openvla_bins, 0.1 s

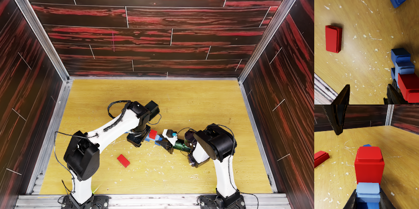R 8 179 983, -93 -19 33, 34 -78 52, 31. L -85 173 894, -8 60 80, 48 -68 56, 49. Camera 970, 3 -54 -84

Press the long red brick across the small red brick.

128 128 128 128 128 128 0 119 136 128 129 132 133 138
